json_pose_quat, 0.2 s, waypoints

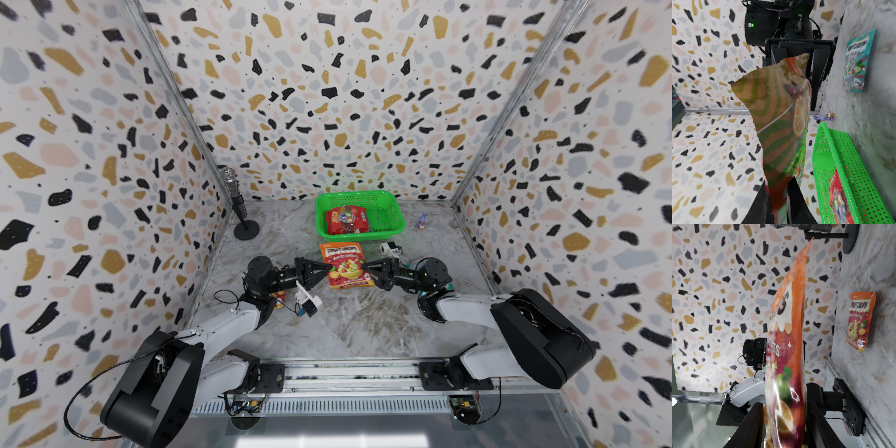R 250 -37 211, 22 98 5, 1 4 -100, 29. L 241 73 231, 25 -97 2, -1 -2 -100, 10. Camera -57 64 791, 64 -2 -77, -1 -100 2
{"right": {"position": [0.250, -0.037, 0.211], "rotation": [0.719, -0.687, 0.074, -0.079], "gripper": 0.029}, "left": {"position": [0.241, 0.073, 0.231], "rotation": [0.086, -0.094, 0.694, -0.709], "gripper": 0.010}}

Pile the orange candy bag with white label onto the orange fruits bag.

{"right": {"position": [0.255, -0.037, 0.213], "rotation": [0.723, -0.680, 0.085, -0.087], "gripper": 0.000}, "left": {"position": [0.241, 0.073, 0.232], "rotation": [0.086, -0.096, 0.694, -0.709], "gripper": 0.000}}
